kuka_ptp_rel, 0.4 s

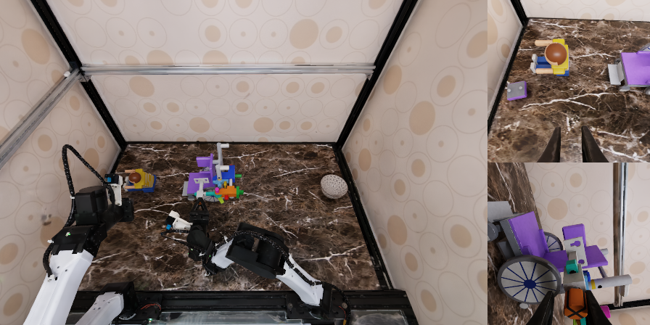R joints 70 132 65 74 66 -87, 316 98 132, 100 6 4, -3 -17 99, 32. L joints 3 49 46 -38 0 0, 274 325 213, 76 5 -65, 7 -100 0, 20. Camera -109 -58 888, 64 -1 -77, 0 -100 1

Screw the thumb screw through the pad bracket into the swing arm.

R: PTP_REL {A1 -0.07, A2 0.16, A3 -0.05, A4 0.22, A5 -0.07, A6 0.01}
R: GRIP(32.0)
L: GRIP(20.7)
